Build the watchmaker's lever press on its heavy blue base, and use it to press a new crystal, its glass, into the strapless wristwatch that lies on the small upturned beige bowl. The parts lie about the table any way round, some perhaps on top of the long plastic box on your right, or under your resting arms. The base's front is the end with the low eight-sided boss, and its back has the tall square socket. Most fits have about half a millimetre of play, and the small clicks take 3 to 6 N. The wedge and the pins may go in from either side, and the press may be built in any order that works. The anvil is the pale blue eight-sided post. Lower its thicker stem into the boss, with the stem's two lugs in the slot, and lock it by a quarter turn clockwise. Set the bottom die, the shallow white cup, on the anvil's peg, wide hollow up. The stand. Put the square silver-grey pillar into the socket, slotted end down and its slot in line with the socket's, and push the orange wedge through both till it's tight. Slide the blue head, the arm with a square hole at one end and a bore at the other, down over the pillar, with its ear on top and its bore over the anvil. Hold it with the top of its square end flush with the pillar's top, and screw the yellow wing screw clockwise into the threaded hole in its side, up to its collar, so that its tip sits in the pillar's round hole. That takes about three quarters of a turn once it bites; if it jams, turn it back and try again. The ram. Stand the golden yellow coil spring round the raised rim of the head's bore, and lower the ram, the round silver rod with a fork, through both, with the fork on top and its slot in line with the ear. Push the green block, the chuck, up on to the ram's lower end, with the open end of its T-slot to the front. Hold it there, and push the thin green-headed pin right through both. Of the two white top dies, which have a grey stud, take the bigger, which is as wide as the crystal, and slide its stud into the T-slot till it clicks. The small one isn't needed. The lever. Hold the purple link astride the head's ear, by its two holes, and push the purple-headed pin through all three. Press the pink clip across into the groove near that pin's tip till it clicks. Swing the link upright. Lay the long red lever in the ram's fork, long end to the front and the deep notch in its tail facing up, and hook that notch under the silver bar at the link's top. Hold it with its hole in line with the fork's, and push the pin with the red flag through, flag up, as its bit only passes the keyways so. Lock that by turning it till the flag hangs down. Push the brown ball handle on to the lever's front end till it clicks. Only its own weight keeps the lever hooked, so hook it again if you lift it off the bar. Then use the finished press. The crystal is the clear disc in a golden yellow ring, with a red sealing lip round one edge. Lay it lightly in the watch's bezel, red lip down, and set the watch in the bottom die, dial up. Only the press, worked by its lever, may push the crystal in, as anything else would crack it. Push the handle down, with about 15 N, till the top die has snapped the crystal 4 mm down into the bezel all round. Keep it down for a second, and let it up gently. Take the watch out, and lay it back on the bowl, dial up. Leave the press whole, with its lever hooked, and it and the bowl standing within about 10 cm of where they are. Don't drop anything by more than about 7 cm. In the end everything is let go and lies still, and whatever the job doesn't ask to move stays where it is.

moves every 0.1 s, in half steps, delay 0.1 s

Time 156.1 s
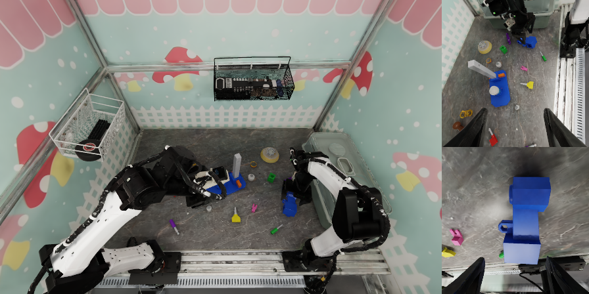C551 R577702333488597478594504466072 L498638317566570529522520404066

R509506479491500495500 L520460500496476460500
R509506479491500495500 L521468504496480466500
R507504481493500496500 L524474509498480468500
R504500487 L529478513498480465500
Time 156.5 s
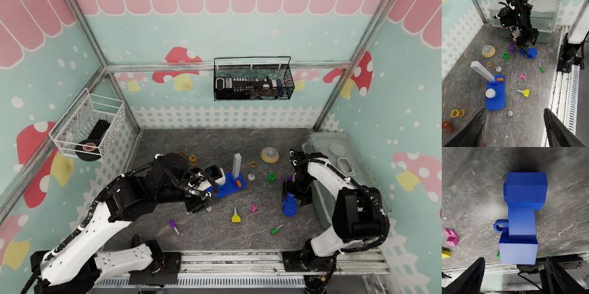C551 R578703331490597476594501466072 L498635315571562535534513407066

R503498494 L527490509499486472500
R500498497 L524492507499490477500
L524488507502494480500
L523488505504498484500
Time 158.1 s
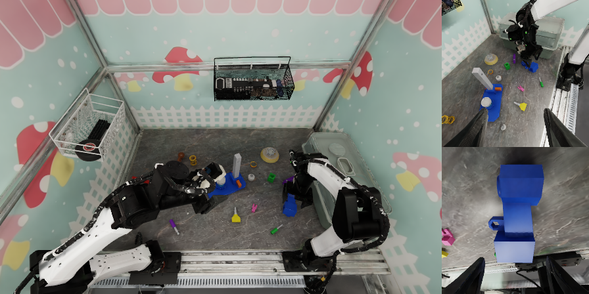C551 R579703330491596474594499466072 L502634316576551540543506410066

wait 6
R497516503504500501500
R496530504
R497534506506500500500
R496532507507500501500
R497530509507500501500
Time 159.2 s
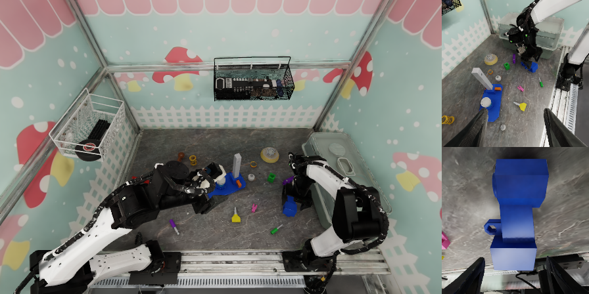C551 R578706328491596474594499466072 L503634316576551540543506410066

R497530506
R497522509
R497520506503500500500
R497518503
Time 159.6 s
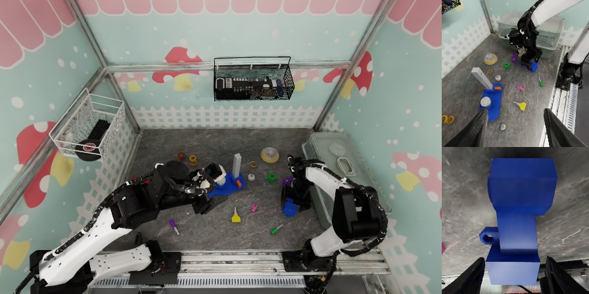C551 R578709328491596475594500466072 L502634316576551540543506410066

R498522496
R498522493497500500500
R499518499
R499512501
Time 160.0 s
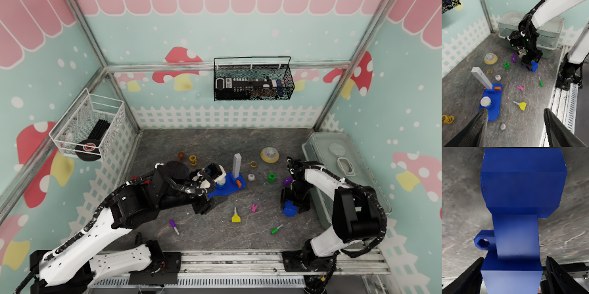C551 R578711327492596475594499466072 L502635316576552540543506410066

R499510504
R499510501
R499510501
R499510501
R499510501
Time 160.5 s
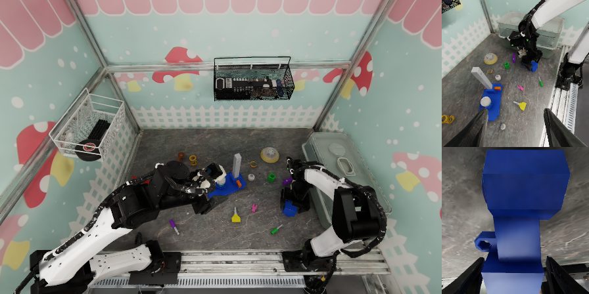C551 R578712327492596475594499466072 L502635316576552540543506410066

R500506500
hold
hold
R500500500500500500466
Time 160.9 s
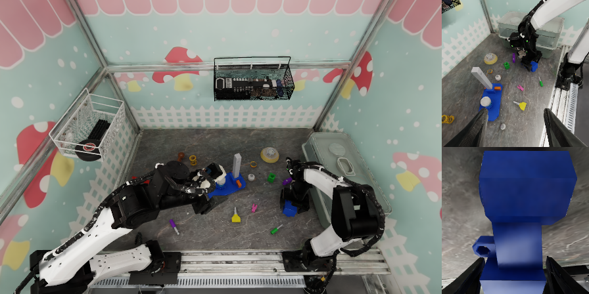C551 R578713327492596474594499466072 L502635316576552540543506410066

R500500500500500500466
R500500500500500500480
R500500500500500500488
R500500500500500500488
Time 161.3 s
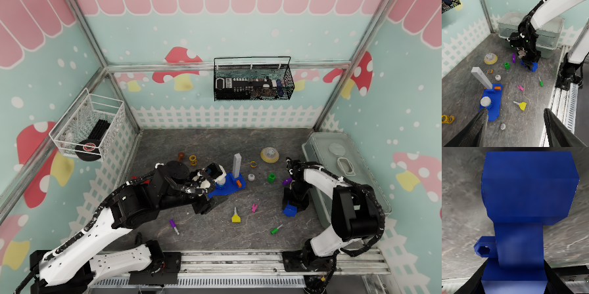C551 R578713327491596475594499466051 L502635316576552540543506410066

R500500500500500500488
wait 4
R500480494497500500490 L507490507510500487500
R501462487494498500490 L514482514519500474500
R500450492499488501490 L510494518529500461500
R500442497504480504490 L505500518536502451500
R497442506512466508490 L495508520541500445500
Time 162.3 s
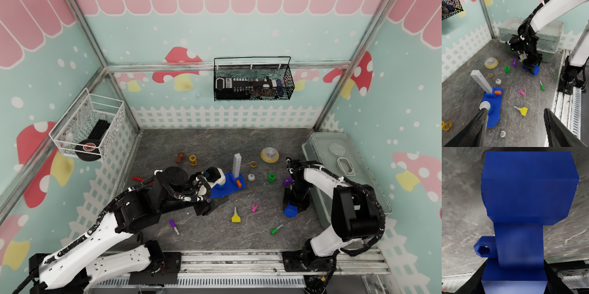C551 R578711326492596472595499467051 L503639317580543542543507410066

R494442506516456510490 L493506519545500444500
R490446504516450510490 L493504516548502441500
R487448505517448511490 L490502513549500439500
R485450507517448511490 L490500513552500439500
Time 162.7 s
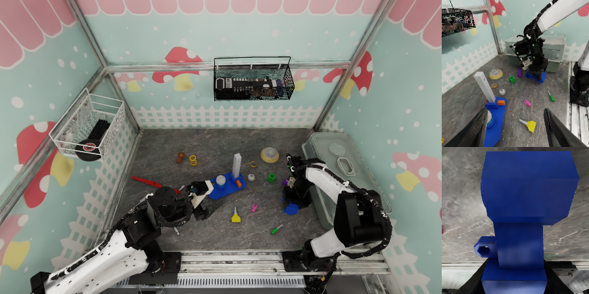C551 R577706327492597475598504482051 L500649319585522548546511412066

R482450510519448509490 L493498510554500438500
R478450512520448511490 L500488511550498442500
R476452513520448511490 L507480513544498445500
R476454513520450511490 L514480514530498460500
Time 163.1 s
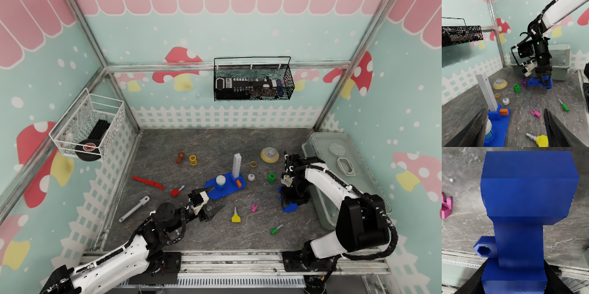C551 R574702327492598479599509507051 L500663322586499550550516415066

R475456512519454509490 L516486512521498470500
R478460512516460510490 L512482508515498478500
R473460513517460511490 L499460501515498478500
R469458515519456512490 L494452497514498480500
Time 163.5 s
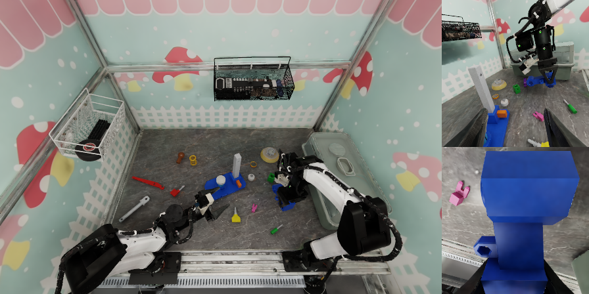C551 R570698328493598483594512531051 L505672326586492550550516415066

R462456516522452515490 L493464496510498484500
R458454518523450516490 L494480497504498490500
R454452519523448516490 L496490499501498493500
R451454520523448516490 L496494499
